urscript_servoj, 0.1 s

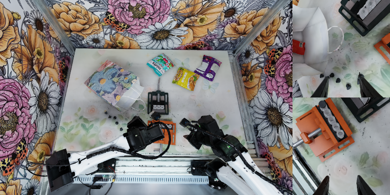R joints 33 53 43 -54 -10 -20, 167 -164 132, 26 37 -89, 82 -58 0, 41. L joints -64 83 61 -53 -38 -12, 218 88 144, 64 10 -76, -55 -63 -54, 45. Camera 58 51 912, 35 0 -94, 4 -100 1
servoj([0.5716, 0.9336, 0.7508, -0.9406, -0.1792, -0.3489]) # right
rq_move(142) # right
servoj([-1.1123, 1.4556, 1.0562, -0.9336, -0.6694, -0.2051]) # left
rq_move(131) # left

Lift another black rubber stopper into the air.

rq_move(141) # right
servoj([-1.1021, 1.2590, 0.8541, -0.6355, -0.8414, 0.1232]) # left
rq_move(128) # left
